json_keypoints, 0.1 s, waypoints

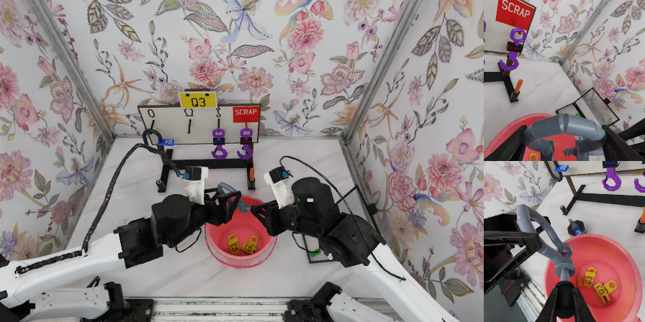R 184 -101 308, 48 69 -54, 54 -72 -43, 16. L 229 -19 316, 72 -66 -21, -48 -70 53, 75. Camera -130 -55 880, 64 0 -77, 0 -100 1
{"right": {"points": [125.9, -183.5, 372.8, 174.2, -88.1, 315.4, 193.8, -114.3, 299.8]}, "left": {"points": [142.3, 59.5, 341.0, 206.4, -52.4, 340.9, 251.9, 13.8, 290.7]}}

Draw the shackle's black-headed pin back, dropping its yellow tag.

{"right": {"points": [124.9, -183.0, 372.6, 174.6, -88.8, 314.7, 193.3, -113.8, 300.2]}, "left": {"points": [142.5, 60.1, 339.9, 216.3, -37.7, 330.0, 242.0, -0.9, 301.6]}}
